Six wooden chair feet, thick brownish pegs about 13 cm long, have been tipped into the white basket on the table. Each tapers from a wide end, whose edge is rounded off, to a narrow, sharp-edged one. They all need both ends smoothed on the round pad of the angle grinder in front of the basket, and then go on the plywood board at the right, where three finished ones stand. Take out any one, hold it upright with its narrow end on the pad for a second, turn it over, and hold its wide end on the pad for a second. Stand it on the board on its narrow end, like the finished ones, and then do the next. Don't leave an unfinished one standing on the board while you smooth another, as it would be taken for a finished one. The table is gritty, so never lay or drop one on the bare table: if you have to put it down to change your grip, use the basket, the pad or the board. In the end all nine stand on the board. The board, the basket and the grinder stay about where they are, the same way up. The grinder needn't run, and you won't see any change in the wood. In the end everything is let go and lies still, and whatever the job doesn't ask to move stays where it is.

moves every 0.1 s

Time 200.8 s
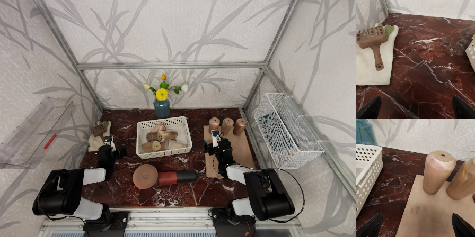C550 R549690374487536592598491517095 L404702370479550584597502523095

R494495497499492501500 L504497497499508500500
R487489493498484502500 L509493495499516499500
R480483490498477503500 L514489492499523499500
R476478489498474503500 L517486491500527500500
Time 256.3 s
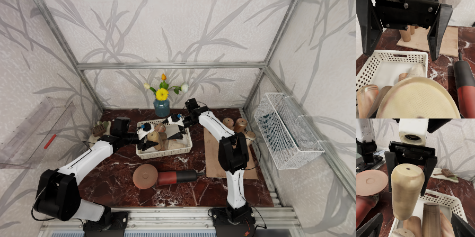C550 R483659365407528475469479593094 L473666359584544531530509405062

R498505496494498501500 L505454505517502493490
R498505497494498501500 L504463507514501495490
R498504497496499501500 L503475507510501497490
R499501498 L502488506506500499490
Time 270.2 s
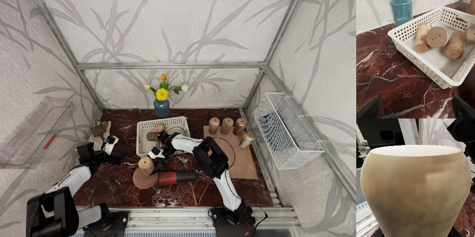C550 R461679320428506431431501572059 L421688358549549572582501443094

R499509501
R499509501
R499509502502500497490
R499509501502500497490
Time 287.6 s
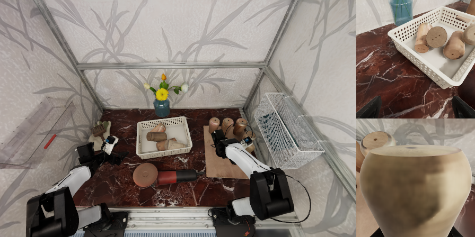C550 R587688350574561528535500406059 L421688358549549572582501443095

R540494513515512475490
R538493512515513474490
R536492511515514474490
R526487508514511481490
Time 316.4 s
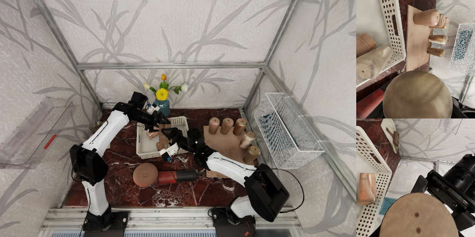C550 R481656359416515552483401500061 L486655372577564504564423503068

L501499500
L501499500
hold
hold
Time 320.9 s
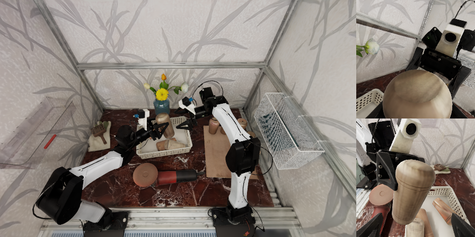C550 R496640368405527487487502599094 L485638369579490561555466424068

R494512493484497500500 L496486501511494497490
R497511493486498500500 L496489501509495497490
R498510494487498500500 L496491502507495498490
R498511494487499500500 L496492502506496498490
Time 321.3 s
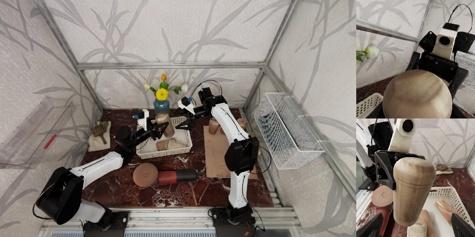C550 R496640368405526485486505599094 L485637368578487561556468423068

R498511494488499500500 L496493503506496498490
R498511495489499500500 L497493502505496498490
R498511496491499499500 L498495502504497498490
R499509497493499499500 L499498501
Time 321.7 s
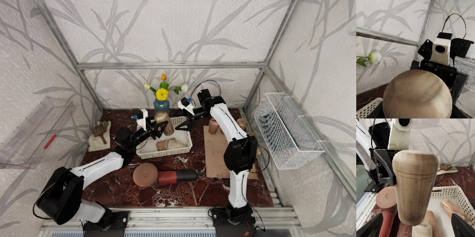C550 R495642367405525482485512598094 L484634369575483563558471423068

R500505498496500499500
L501503502
R501498499 L502504501
R501496500 L502504501
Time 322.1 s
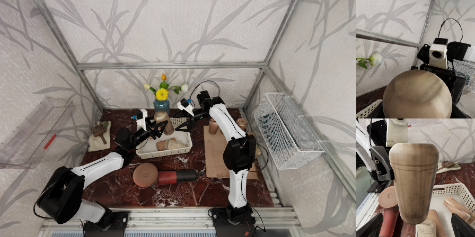C550 R495643367405525481485516598094 L484634369575482564558472424068

R501496500 L501503500
R501496500
R501496500
R500496500
R500496500
R501496500
R500496500
R490499497500500501500
R482502494
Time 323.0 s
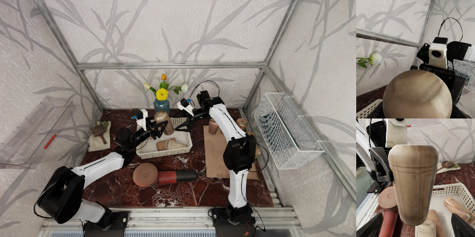C550 R494644366405524481485516597094 L484635369575482564558472424068

R477504491498500500500
R482502495
R485502501
R488504503
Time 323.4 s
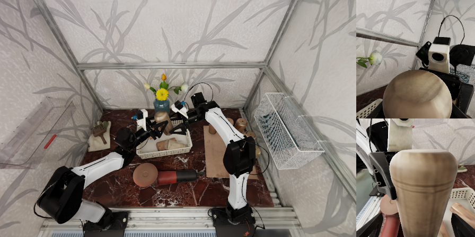C550 R488644363405523479483519597094 L484635369575482564558471424068

R489506502
R489505501501502498500
R489504501502502498500
R492503502502502498500
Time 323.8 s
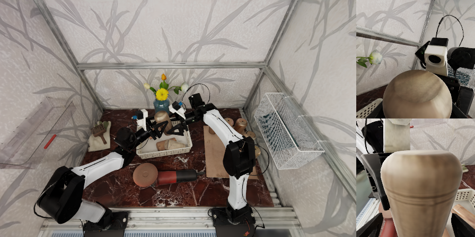C550 R485645363405522479483520597094 L485635369575483564558471424068

R493504502502503498500
R493504502502503498500
R493505502502502498500
R494503503503502498500
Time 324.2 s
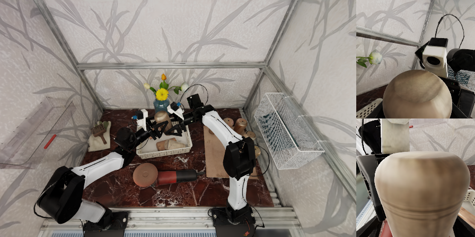C550 R483645362405522479483520597094 L485635369575483564558471424068

R497503503503502498500
R498504504502502498500
R499504503502502498500
R499504503502502498500
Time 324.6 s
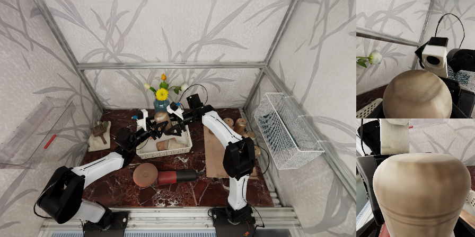C550 R482645362405523479484519597094 L485635369575483564558471424068

R499504503502502498500
R499504502
R500502501
hold
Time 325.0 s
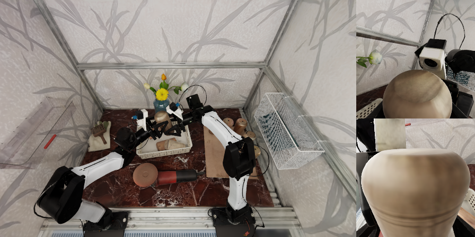C550 R482647363405524481485518597094 L485635369575483564558471424068

hold
hold
hold
hold
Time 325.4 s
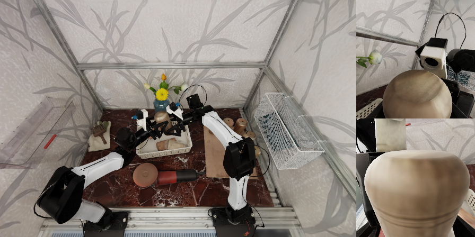C550 R482646363405525481486518597094 L485635369575483564558471424068

hold
R500501500499500500460
R500501500499500500460
R500501500499500500460
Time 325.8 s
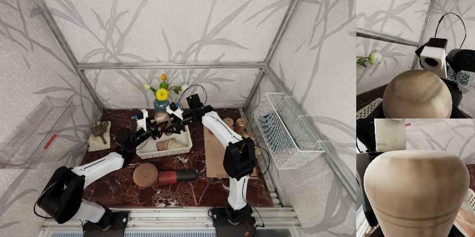C550 R482646363405525482486518597062 L485635369575483564558471424068

R500500500499500500460
R500500500499500500460
R500500500499500500460
hold
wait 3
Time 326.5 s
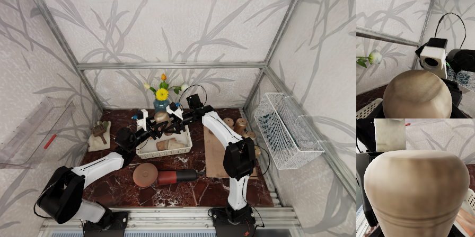C550 R482646363405525482486518597062 L485635369575483564558471424068

L500499500500500500529
L500500500500500500529
L499500500500500500525
L500503501
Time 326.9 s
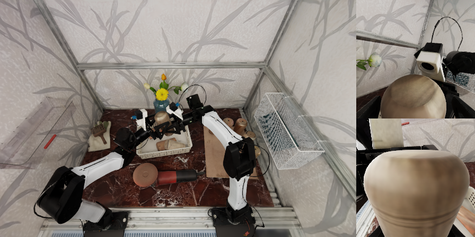C550 R482647363405526482487520597062 L484634369575480563557472423095

R499498500 L489508492497499502500
R499498500 L478512482497498503500
R499498500 L471514476497497503500
R499498500 L466517478496497507500
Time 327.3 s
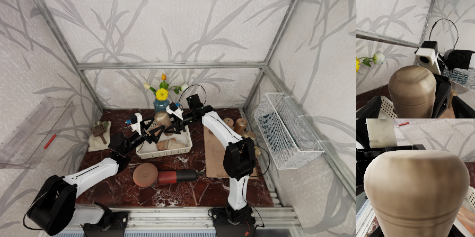C550 R482647363405526482487520597062 L478634363573481565560472425095

R499498500 L465523483495497511500
R499498500 L467531486493498515500
L470541492492499517500
L472549497490499518500
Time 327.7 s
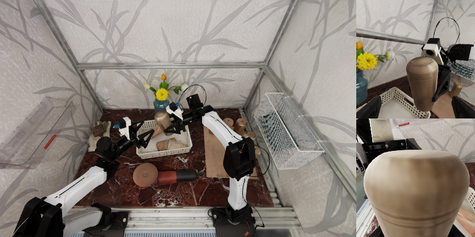C550 R482647363405525482487519597062 L465637359571488569566478428095

L474554500489499517500
R492503488501494502490 L475556502488499517500
R485508477501489503490 L475553502489500516500
R480512468501485504490 L475550502491500516500
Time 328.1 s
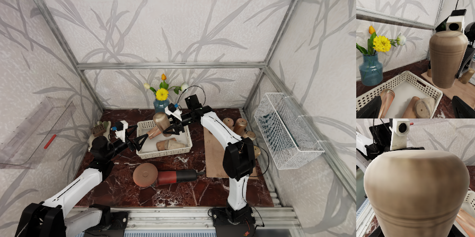C550 R480646360406524478481516597062 L456649361569503573572483433095

R478516464499483504490 L474551500491500515500
R479520464498483504490 L474553499490500515500
R481520466498483504490 L474553498489500514500
R482519464498484505490 L473553496489499514500
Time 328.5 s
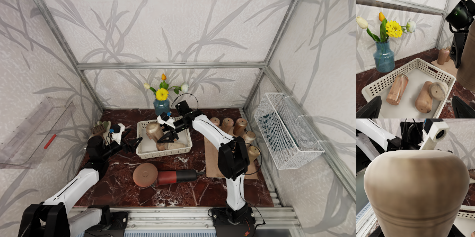C550 R472651349410521461464514592062 L446659363564515575577490436095

R483516462499483506490 L472553493488499513500
R484513462499484507490 L472552492488499513500
R484513460499484507490 L471551490488500512500
R484513461499484508490 L472551488488500512500
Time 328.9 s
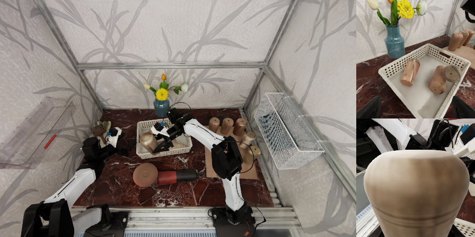C550 R466656337417517447448508585062 L435669363558527577581496441095

R486512462498485507490 L474549487488500511500
R491510473497489505490 L484540487489502508500
R494509481497492504490 L488535487490502506500
R497506486497495505490 L490532488490502505500
